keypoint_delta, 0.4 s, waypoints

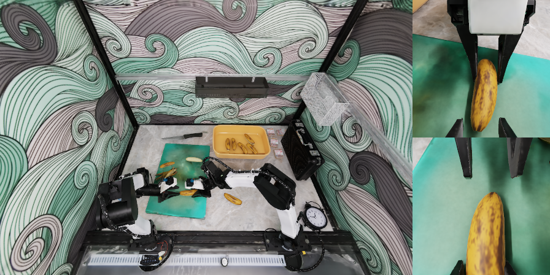R -65 865 354, -73 67 -13, -16 2 99, 32. L -148 830 349, 86 49 16, 19 -1 -98, 30. Camera 892, 0 76 65, 100 0 0

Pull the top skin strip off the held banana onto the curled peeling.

R500499501496498509499498491 L500500500501499496499500505
